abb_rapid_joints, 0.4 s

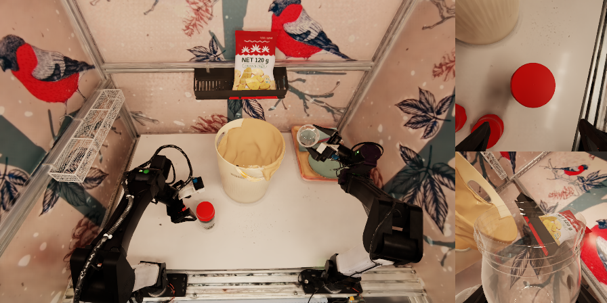R joints -13 90 51 59 -66 -38, 410 -246 329, 60 79 14, 37 -43 82, 71. L joints -6 74 64 -71 32 63, 217 190 174, 4 -52 -85, -95 -28 13, 90. Camera -121 60 889, 64 -1 -77, -2 -100 0
T_ROB_R: MoveAbsJ [-13.4,89.5,51.4,59.2,-65.6,-37.6], vmax, fine, tool0;
T_ROB_R: g_MoveTo 70.5;
T_ROB_L: MoveAbsJ [-6.1,74.0,63.5,-71.3,32.4,62.7], vmax, fine, tool0;
T_ROB_L: g_MoveTo 89.6;

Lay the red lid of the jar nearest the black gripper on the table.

T_ROB_R: MoveAbsJ [-15.6,92.9,37.8,49.5,-74.8,-27.5], vmax, fine, tool0;
T_ROB_R: g_MoveTo 30.0;
T_ROB_L: MoveAbsJ [-9.4,75.7,68.3,-71.4,34.8,70.3], vmax, fine, tool0;
T_ROB_L: g_MoveTo 90.2;
